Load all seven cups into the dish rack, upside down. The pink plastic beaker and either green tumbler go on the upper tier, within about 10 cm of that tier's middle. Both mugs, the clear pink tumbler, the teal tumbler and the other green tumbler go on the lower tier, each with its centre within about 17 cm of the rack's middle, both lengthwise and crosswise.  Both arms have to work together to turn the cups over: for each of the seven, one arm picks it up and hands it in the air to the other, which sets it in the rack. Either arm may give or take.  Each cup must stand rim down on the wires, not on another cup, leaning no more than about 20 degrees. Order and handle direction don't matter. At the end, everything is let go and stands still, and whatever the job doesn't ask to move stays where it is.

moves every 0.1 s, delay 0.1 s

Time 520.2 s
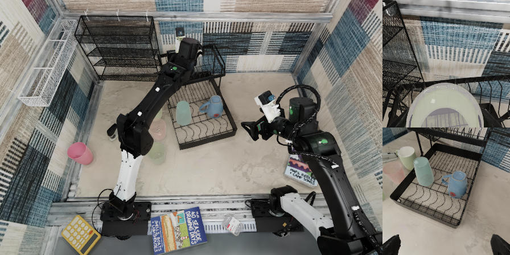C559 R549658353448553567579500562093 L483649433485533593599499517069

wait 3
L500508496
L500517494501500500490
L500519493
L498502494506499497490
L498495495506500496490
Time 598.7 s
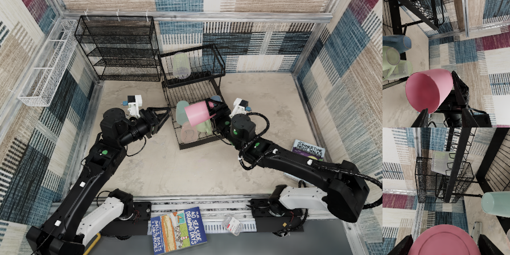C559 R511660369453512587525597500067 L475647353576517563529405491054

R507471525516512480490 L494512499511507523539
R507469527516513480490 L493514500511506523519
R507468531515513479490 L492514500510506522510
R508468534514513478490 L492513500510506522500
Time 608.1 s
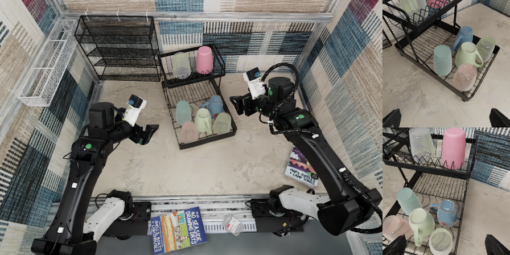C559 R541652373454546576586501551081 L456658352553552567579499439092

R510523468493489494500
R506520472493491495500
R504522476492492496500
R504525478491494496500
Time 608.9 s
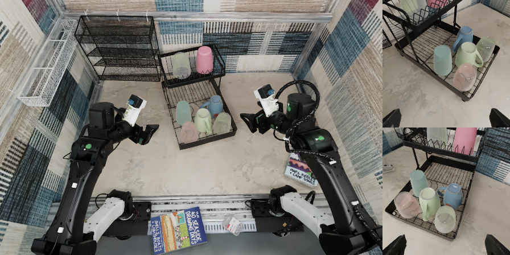C559 R548653357449547572581498559081 L456658352553552567579499439092

R501521490492497497500
R502520490492497497500
R502519491492497497500
R500519493492497497500
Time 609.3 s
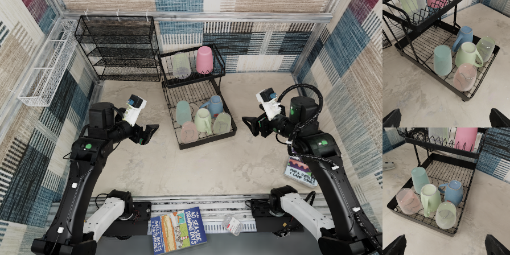C559 R549654355448547572580498559081 L456658352553552567579499439092

R499519496492497497500
R498519498492497497500
R498519499492497497500
R498518499493497497500
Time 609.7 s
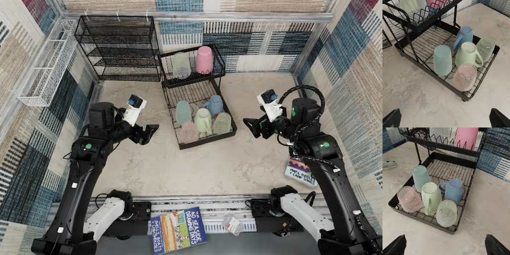C559 R549654353448548571580498560081 L456658352553552567579499439092

R498518500493498497500
R499515499494498498500
R499511500495499499500
R499506500497499499500
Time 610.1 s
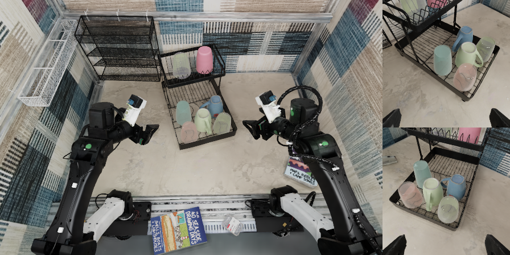C559 R549657353448551568579499561081 L456658352553552567579499439092

hold
hold
R500498500
R500497500
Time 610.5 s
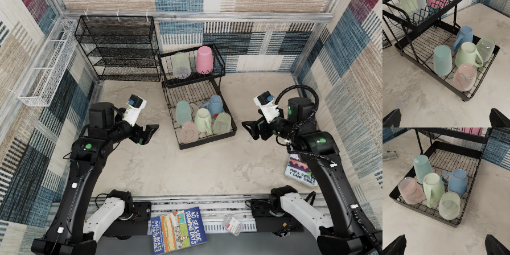C559 R549659353448554566579500562081 L456658352553552567579499439092

R500497500
R500497500
R500497500
R500497500
R500497500
R500498500
R500498501
R500498501
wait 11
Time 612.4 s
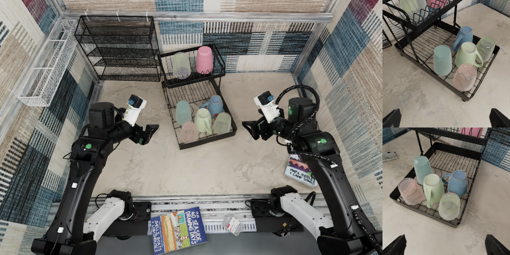C559 R549658353448553567579500562081 L456658352553552567579499439092

done
